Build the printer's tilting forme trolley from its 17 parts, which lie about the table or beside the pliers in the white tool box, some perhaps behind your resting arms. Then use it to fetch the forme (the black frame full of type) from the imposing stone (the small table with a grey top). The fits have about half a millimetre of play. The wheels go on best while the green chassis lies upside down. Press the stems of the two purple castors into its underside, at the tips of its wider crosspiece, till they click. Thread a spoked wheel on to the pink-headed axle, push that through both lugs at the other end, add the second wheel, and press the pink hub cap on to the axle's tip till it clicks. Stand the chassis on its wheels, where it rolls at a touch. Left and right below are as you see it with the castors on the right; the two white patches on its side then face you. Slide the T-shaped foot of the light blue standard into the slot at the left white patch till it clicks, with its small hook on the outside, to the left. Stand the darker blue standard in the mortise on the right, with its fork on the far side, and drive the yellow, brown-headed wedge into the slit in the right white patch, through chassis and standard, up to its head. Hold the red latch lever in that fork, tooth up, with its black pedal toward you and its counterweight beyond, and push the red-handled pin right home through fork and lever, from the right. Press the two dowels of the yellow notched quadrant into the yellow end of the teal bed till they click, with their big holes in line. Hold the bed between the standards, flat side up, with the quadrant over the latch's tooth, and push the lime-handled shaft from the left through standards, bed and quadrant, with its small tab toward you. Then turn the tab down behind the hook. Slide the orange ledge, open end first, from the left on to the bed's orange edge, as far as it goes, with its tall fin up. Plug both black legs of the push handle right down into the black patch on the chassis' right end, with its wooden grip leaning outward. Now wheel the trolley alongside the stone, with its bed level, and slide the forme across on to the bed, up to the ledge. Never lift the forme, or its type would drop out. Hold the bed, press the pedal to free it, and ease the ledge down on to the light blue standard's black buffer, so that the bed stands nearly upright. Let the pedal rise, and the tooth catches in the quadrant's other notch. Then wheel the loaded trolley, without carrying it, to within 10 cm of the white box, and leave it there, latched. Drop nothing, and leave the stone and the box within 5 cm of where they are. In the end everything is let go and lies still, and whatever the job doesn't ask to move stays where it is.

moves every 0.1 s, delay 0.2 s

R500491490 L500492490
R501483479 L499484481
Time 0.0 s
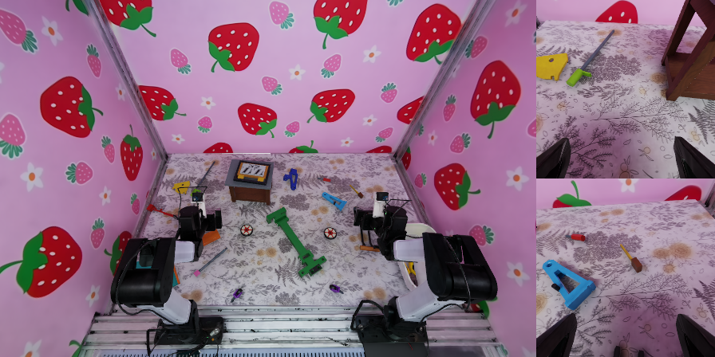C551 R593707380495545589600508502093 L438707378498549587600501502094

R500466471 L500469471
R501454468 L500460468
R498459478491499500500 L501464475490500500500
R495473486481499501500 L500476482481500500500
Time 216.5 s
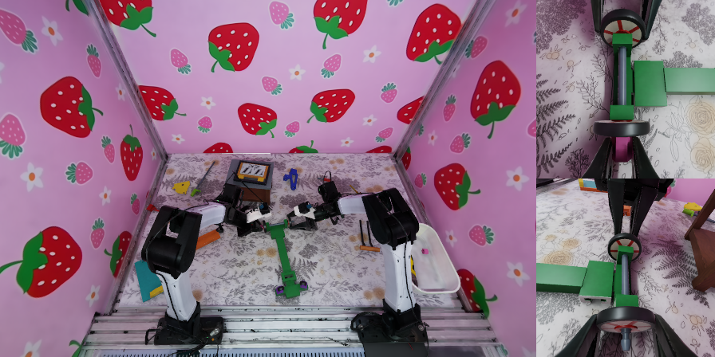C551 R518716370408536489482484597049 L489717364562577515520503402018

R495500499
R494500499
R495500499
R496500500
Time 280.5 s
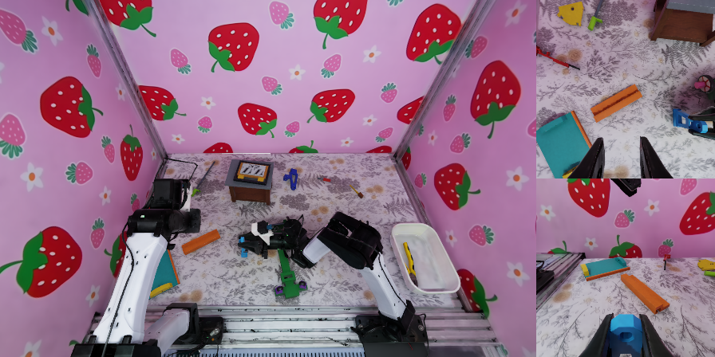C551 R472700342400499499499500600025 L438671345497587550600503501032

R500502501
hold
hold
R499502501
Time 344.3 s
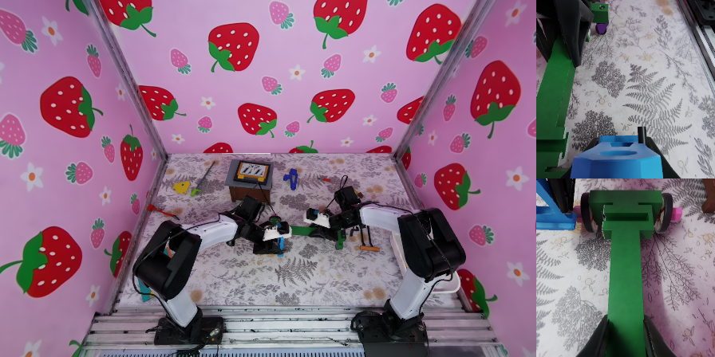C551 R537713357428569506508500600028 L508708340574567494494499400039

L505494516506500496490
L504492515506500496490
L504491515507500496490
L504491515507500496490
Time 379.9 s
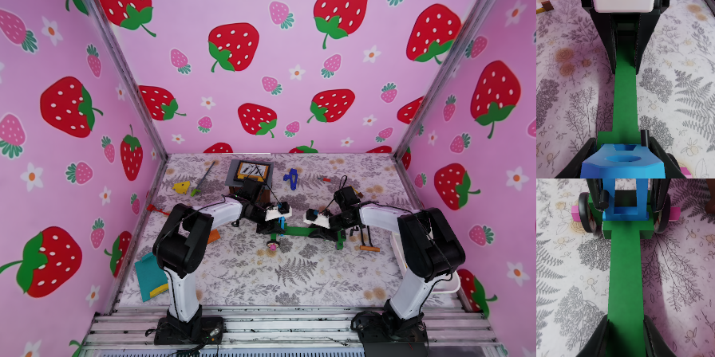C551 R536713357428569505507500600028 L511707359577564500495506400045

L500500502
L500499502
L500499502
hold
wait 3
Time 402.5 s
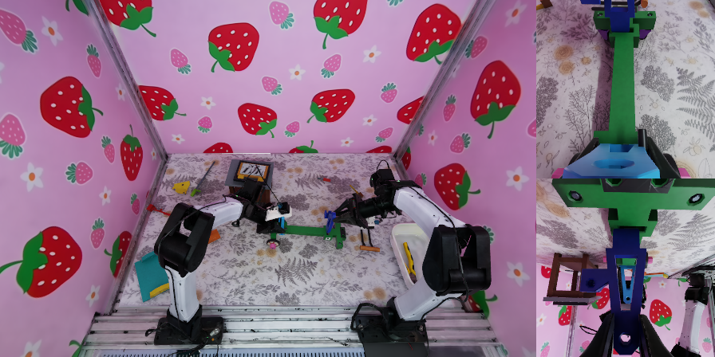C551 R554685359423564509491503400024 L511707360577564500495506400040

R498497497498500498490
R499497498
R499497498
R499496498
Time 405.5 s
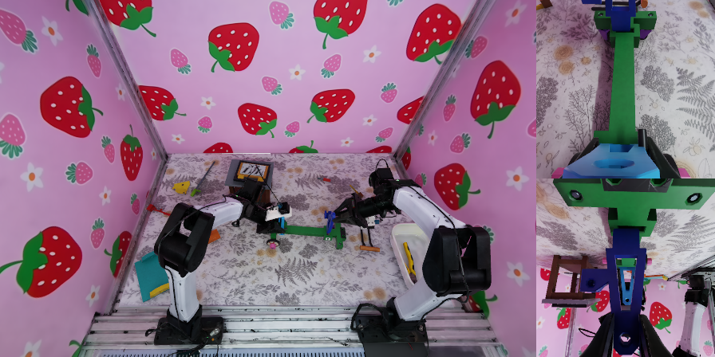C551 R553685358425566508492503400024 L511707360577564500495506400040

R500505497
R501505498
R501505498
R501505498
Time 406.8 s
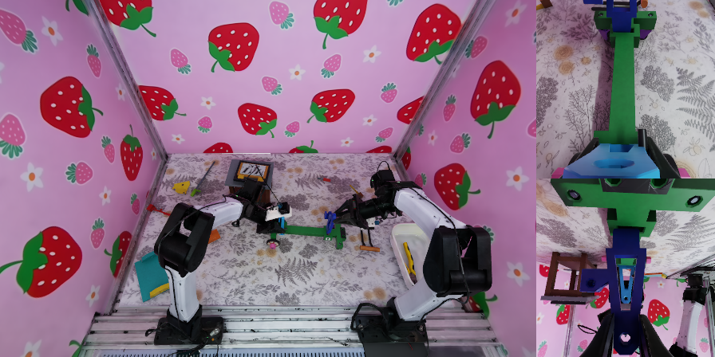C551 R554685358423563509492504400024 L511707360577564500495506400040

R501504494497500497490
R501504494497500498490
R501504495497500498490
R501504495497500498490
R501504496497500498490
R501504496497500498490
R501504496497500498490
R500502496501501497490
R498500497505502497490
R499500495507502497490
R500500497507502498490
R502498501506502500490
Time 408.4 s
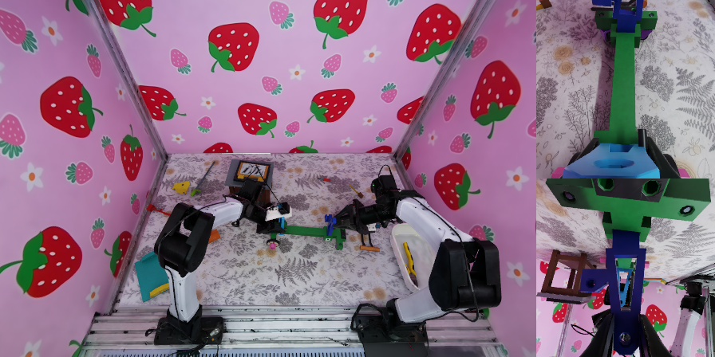C551 R553686355425565514492512401024 L511707359577564500495506400040

R499499504
R498499504
R499499505
R499499505
R499498504
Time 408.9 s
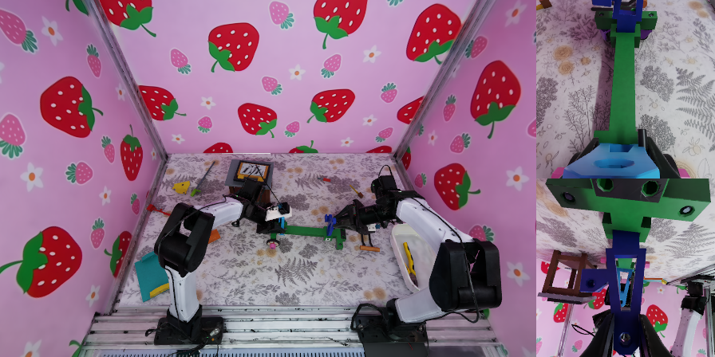C551 R553686355425565514492512401024 L511707359577564500495506400040

R499498504
R499498504
R499498504
R499497503
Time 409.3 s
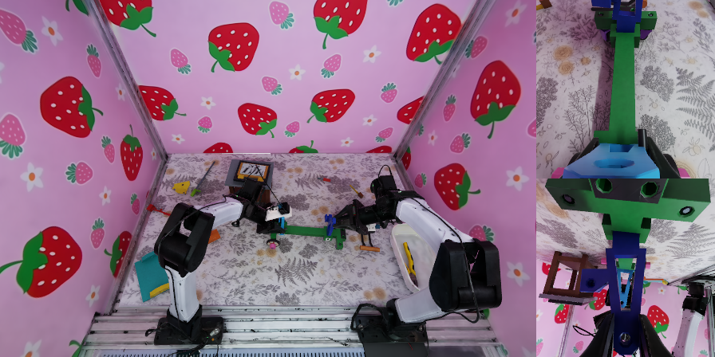C551 R553687355426565514491512401024 L511707359577564500495506400040

R499497503
R499496503
R500497503
R500497502
R500497502
R499497502
R500497502
R500497502
R500497502
R500497502
R500498502
R500498502
R500498502
R500498501
R500498501
R500498501
R500498501
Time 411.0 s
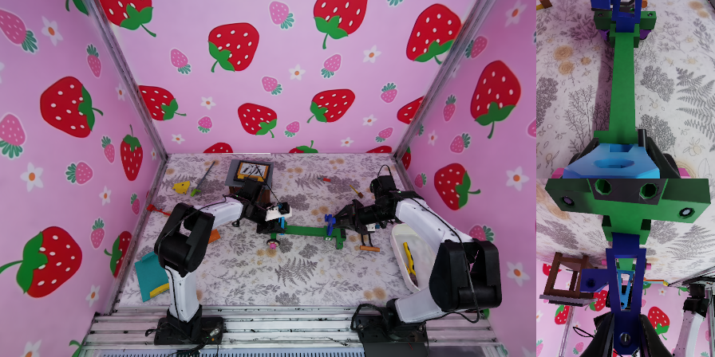C551 R553687355426566515491512401024 L511707360577564500495506400040

R500498501
R500498501
R501499503497499501490
R502500505494499502490
R501502507491499503490
R501505506490499503490
R500509502492499503490
R500511500494499502490
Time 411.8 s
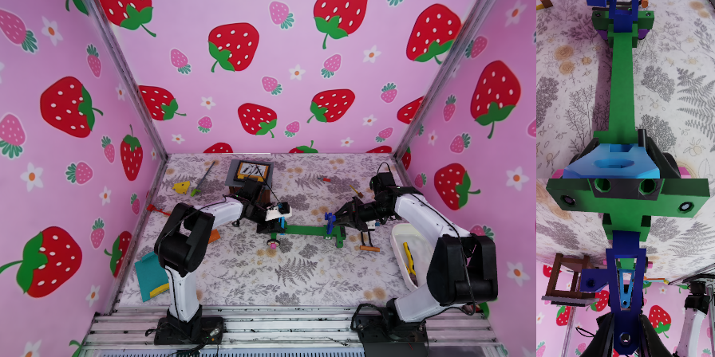C551 R553686357426566512491508401024 L511707360577564500495506400040

R500511499496499501490
R499513499496498501490
R499517499496499501490
R499517499496499501490
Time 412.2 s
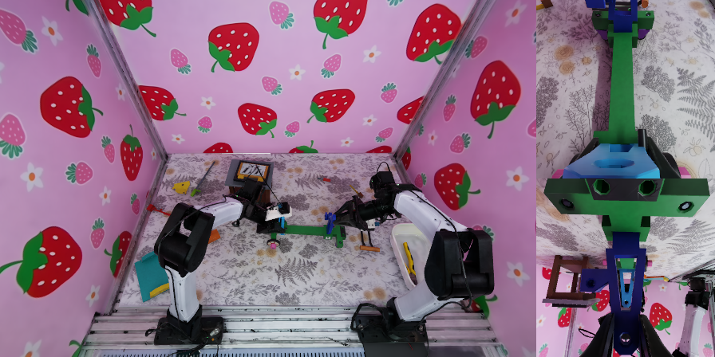C551 R554687358425565511491505401024 L511707360577564500495506400040

R500516498496499500490
R500516497496499500490
R500515497496499500490
R500514497496499500490
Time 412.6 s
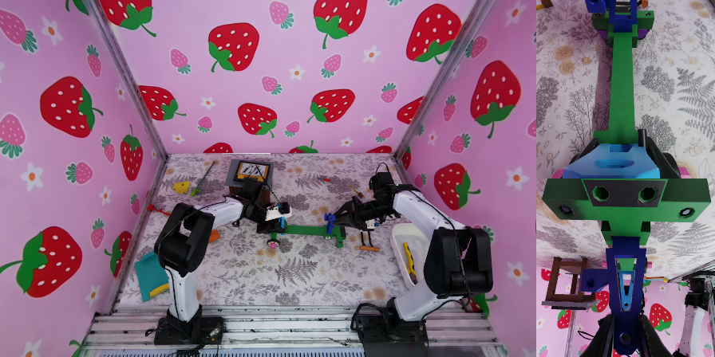C551 R554688358425565510491505401024 L511707360577564500495506400040

R500513497496499500490
R500512498497499501490
R500511498497499501490
R499511498497499501490
R499510498497499501490
R499510498497499501490
R499511498497499501490
R499511498497499501490
R499511498497499501490
R499510498497499501490
R500509498
R500509498
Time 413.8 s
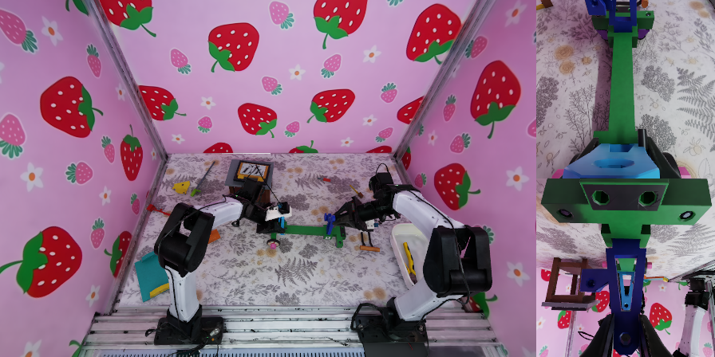C551 R554689358424565510491504400024 L511707360577564500495506400040

R500509498
R500508498
R501508498
R501508498
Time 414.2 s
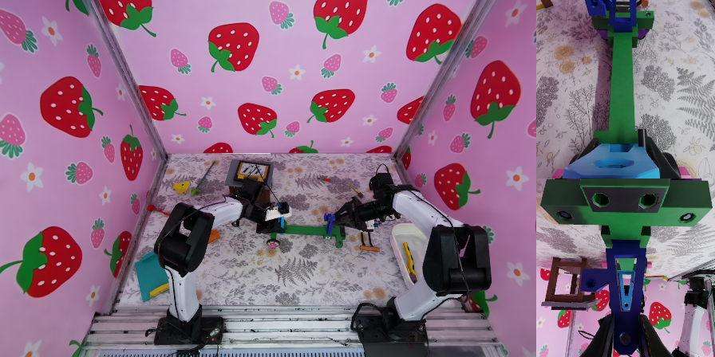C551 R554689358424564509491504400024 L511707360577564500495506400040

R500508500498500499514
R498507502499499499505
R499507502
R499503500
R499499497
R499499497
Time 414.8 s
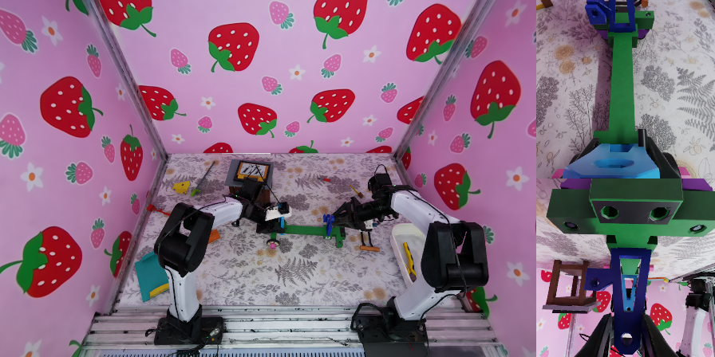C551 R554691359424564509491504400029 L511707360577564500495506400040

R499499497
R499499497
R499499497
R499499498
R499498498
R499498499
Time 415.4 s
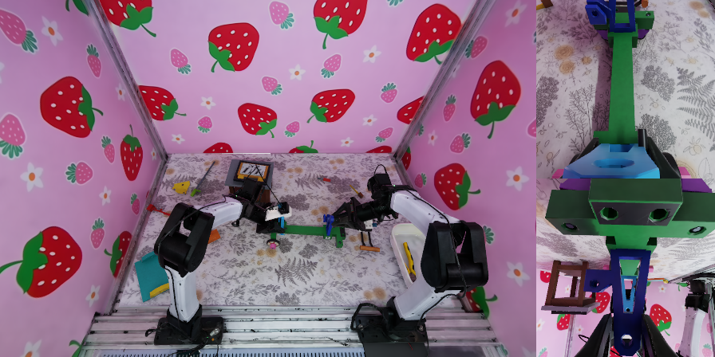C551 R554691359424565509492504400029 L511707360577564500495506400040

R500498499
R500498500
R500498501
R500498501
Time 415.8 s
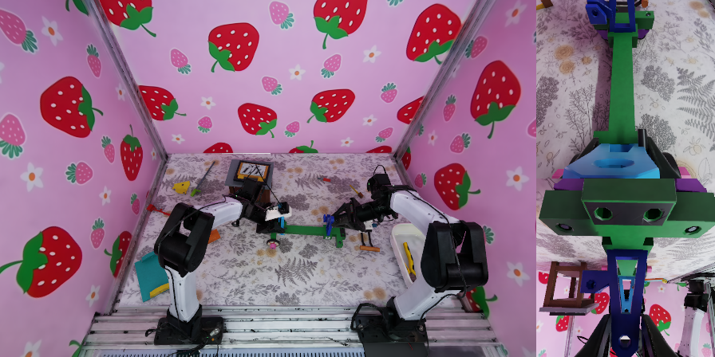C551 R553691359424565508492503400029 L511707360577564500495506400040

R500498501
R500498501
R500498501
R500498501
R500498501
R500498501
R500498501
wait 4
R500500500500500500515 L500500500500500500515
R500500500500500500515 L500500501500500500515
R500500500500500500508 L500500501500500500514
hold
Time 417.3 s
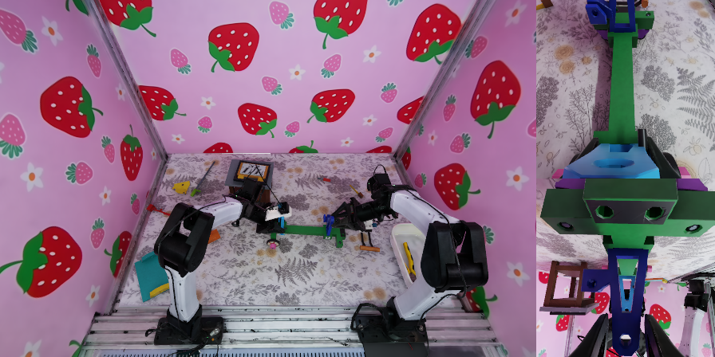C551 R553691359424565508492503400043 L511708360576565500495506400053

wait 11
L501498500
L501498500
hold
hold
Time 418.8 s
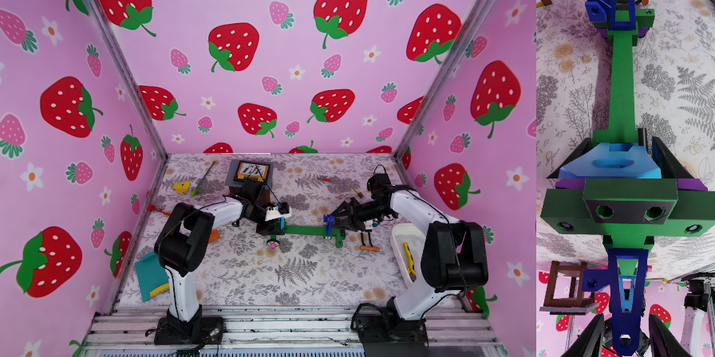C551 R553691359424565508492503400043 L511708360576565500495506400053

R506490499 L497495501
R513480499 L494491502
R517478501503499499500 L492488501
R518481500505498499500 L490485501
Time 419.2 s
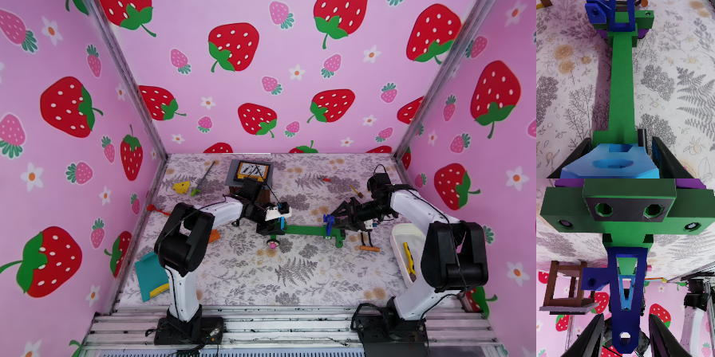C551 R554690359424565508493503400043 L511707360576564500495506400053

R513493500506496498500 L490483500
R509502501507494498500 L490480499
R508507505510494497500 L491476499
R509510509512494497500 L491475498
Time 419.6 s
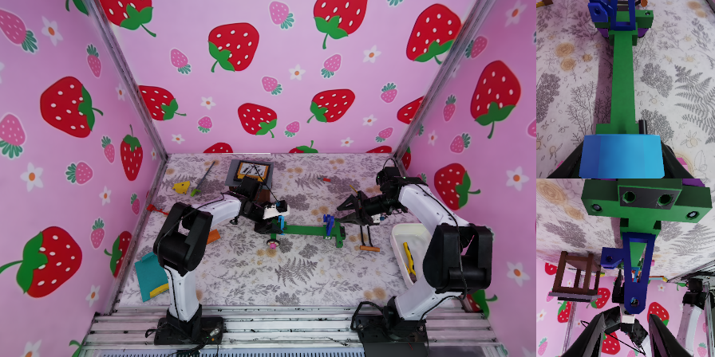C551 R558684360425565511494510401043 L509706360576565498495504400053

R510512513514493496500 L492475497
R511515515516493495500 L493476496
R512518518518492494500 L494476495
R513522519519491493500 L494476495
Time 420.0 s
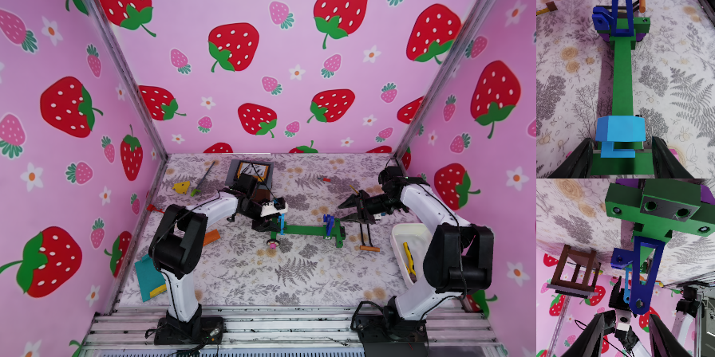C551 R560684362425565514500522402043 L507701360576565499494505400053

R514525520521490492500 L494476494
R515528520521489491500 L494476494
R516528521522489491500 L494477494
R516527522523489490500 L494477494
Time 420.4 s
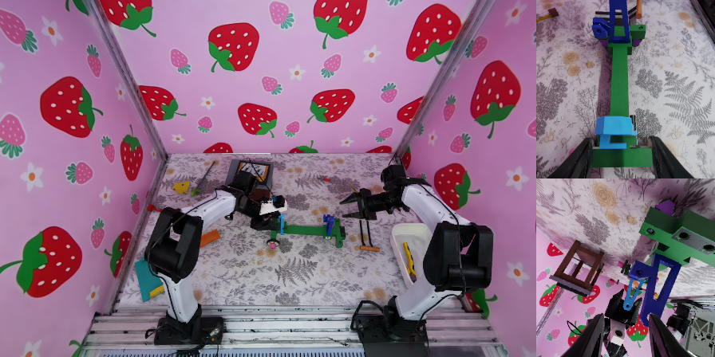C551 R562685367427565521510540409043 L506697359576565498494505400053

R516527521523489490500 L494477493
R516526521524489489500 L494477493
R516525522524489488500 L494477493
R517525522524489488500 L494477493
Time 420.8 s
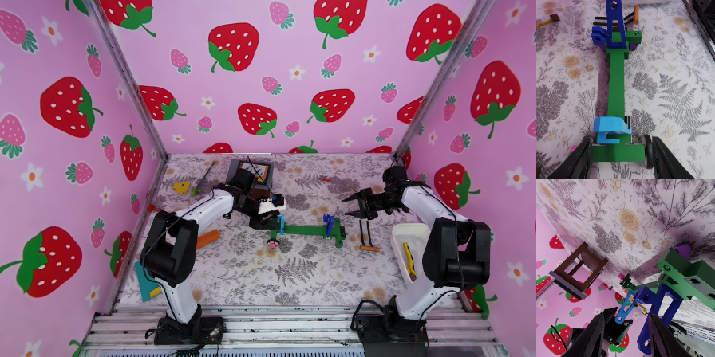C551 R566689372430565529523558422043 L505693357576565498494505400053

R517524522523488487500 L493477492
R518525521523488487500 L493477491
R518524520523489486500 L494475490
R518523519523489486500 L495474489
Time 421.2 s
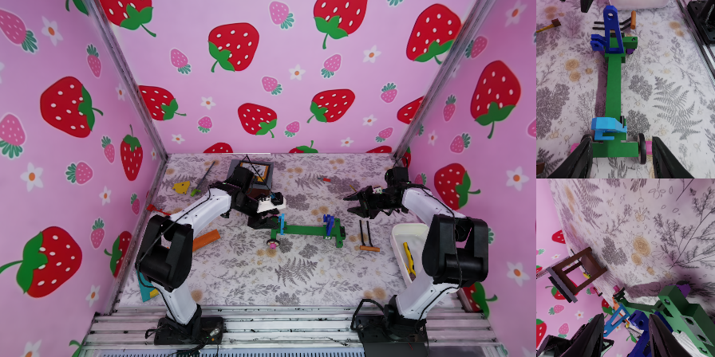C551 R570693378433565536536571440043 L504688355576565498494505400053

R518523519523489485500 L497472488
R519523520523489485500 L498471487
R519523519523489484500 L505472489500499499500
R519522518523489484500 L511474491
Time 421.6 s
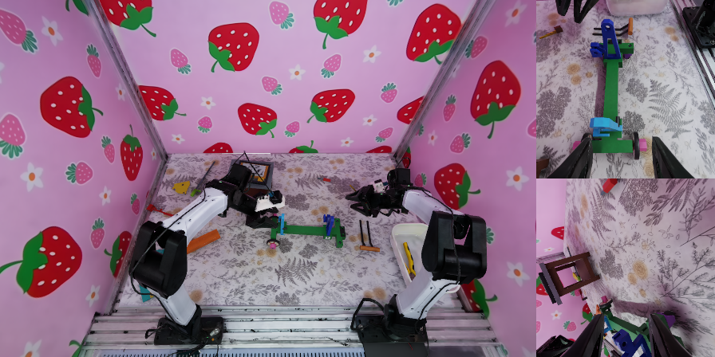C551 R574696382437564543551577461043 L504682353576564499494506400053

R519521518523489483500 L519482495499499499500
R519520518523490483500 L523489499
R520520517522490482500 L524497505499497499500
R520519516522490482500 L525503511500497499500
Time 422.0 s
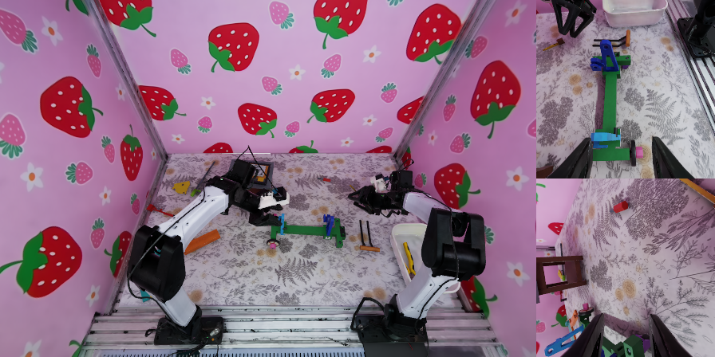C551 R578699387440562551564575483043 L508676351578563498493506400053

R520519516522490481500 L525508513500496500500
R520519516521490481500 L526507515501496500500
R520518515521491480500 L527505514502496499500
R521517514520491480500 L527505515502496499500
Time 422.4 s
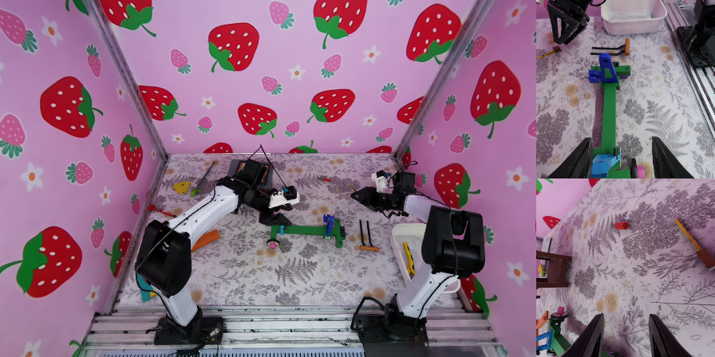C551 R584702391445560558577564507043 L517677352579561496492504400053

R520517512519492481500 L527506514502496499500
R519516512518492481500 L527506514502496499500
R518516511517493482500 L527506513502495499500
R517516510516493483500 L528506512502495499500
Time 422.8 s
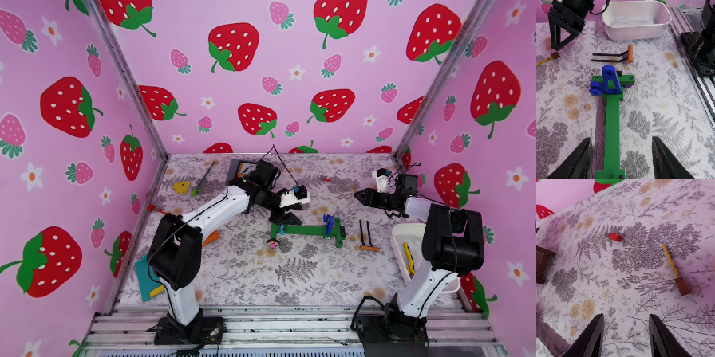C551 R588704394450558565585547524043 L526680354580560495492503400053

R518515509515493483500 L528506511502495499500
R517515508514494483500 L528505511502496498500
R513514505511496487500 L520503511503496499500
R512514504510496488500 L518502510503496499500
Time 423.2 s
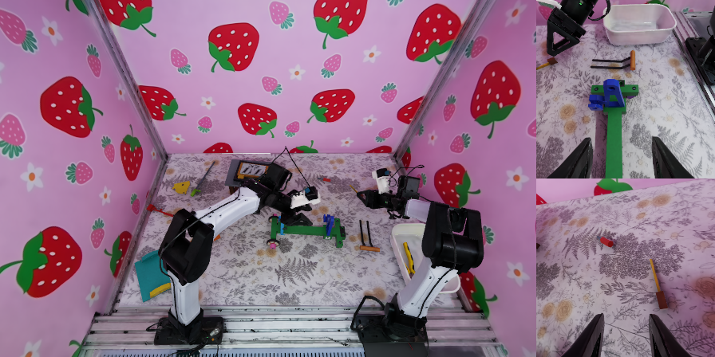C551 R592705397453556569588532534043 L533682355581559495492502400053

R512514504509497489500 L516501509503495499500
R513514504508497489500 L517502508503496499500
R510514503506498491500 L514502508502496499500
R509514502506498492500 L512502509502496499500
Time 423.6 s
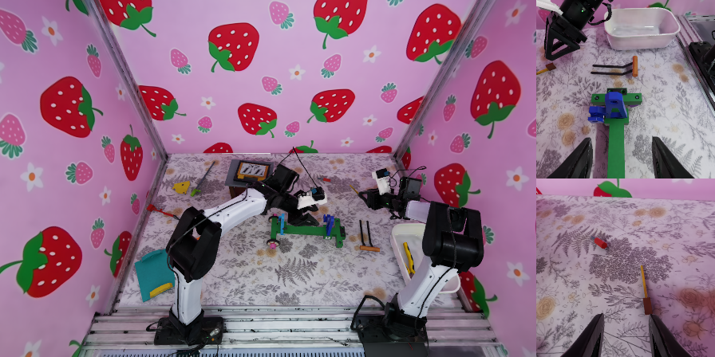C551 R595706398456554572589519541043 L539684356582558495493502400053

R509514502505499492500 L510501509502496499500
R510515501505499492500 L511500508503496499500
R510516501505499492500 L512501506503496500500
R510516501505499492500 L512501506503496500500
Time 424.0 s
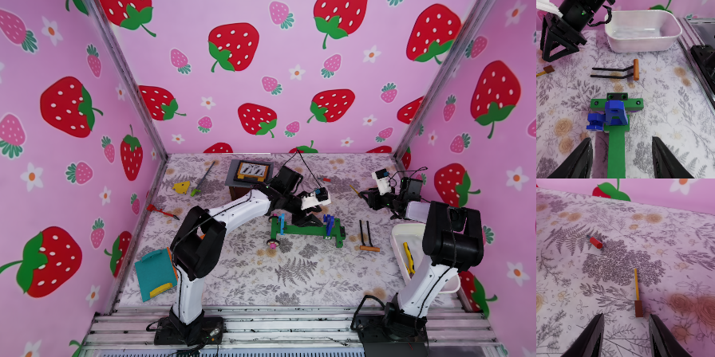C551 R596706399458552574589510544043 L542685356582557495493501400053

R509516501504499494500 L510501507502496500500
R508514500503500496500 L507500508502496500500
R506513499502500497500 L504500509503496500500
R505513499 L503499508503497500500
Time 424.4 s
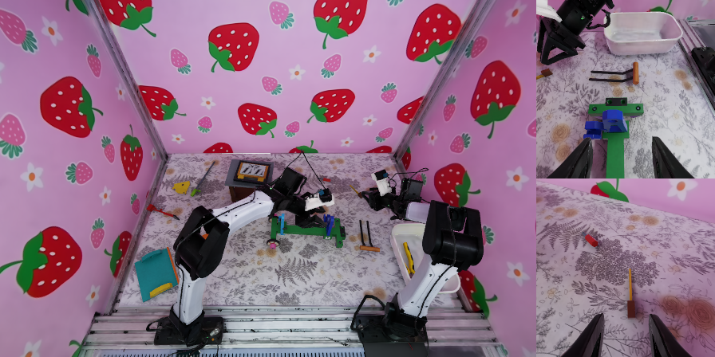C551 R598706400459552575589503546043 L544685355582556495493501400053

R504513498 L503500507503497500500
R504514498 L502500507503497500500
R504512498 L502500506502497500500
R503507500 L501500504
